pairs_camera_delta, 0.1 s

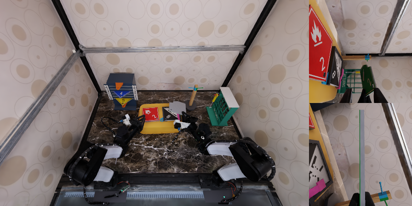R 188 71 835, -40 -72 57, 29 -69 -66, 5. L -72 98 830, 56 -63 53, 1 -64 -77, 29. Camera 879, -1 -64 -77

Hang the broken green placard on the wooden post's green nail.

R: position x=+70 y=-10 z=-2 rotation rx=-6.9 ry=-14.7 rz=+20.1 grip=-5 | L: position x=-54 y=-15 z=+36 rotation rx=+0.4 ry=-5.9 rz=-8.1 grip=+1
